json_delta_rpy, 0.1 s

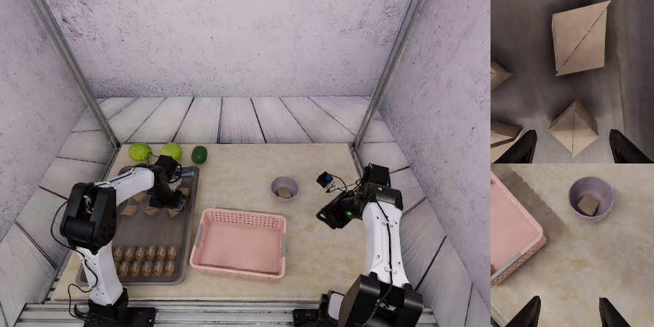R 266 -312 190, 43 37 -82, 64 -77 -1, 55. L 376 219 36, 14 -3 -99, -19 -98 0, 68. Camera -166 -79 887, 67 2 -74, 1 -100 -2

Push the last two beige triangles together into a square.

{"left": {"position": {"x": -8.1, "y": 17.0, "z": 12.2}, "rotation": {"roll": 0.5, "pitch": -0.1, "yaw": -0.2}}}
